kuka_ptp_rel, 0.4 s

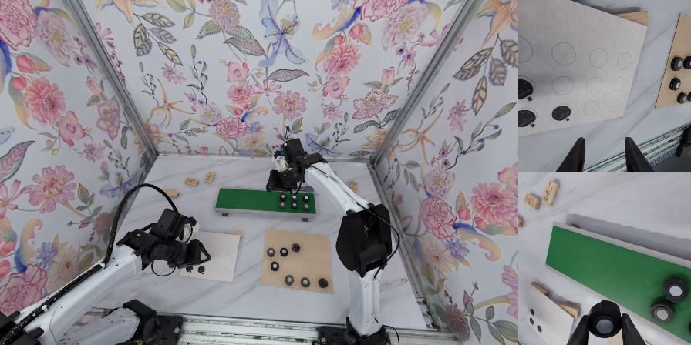R joints 23 122 110 -52 -21 15, 449 -49 154, 24 50 -83, 29 -85 -43, 28. L joints -21 64 38 -45 22 -31, 189 168 97, 16 -45 -88, 8 -88 47, 37. Camera -44 -36 809, 65 4 -76, 6 -100 -1

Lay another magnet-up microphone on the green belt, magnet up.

R: PTP_REL {A1 1.63, A2 10.27, A3 13.38, A4 -6.73, A5 8.46, A6 -2.56}
R: GRIP(21.7)
L: PTP_REL {A1 -4.14, A2 3.71, A3 -1.66, A4 1.92, A5 -7.15, A6 -3.64}
L: GRIP(36.8)
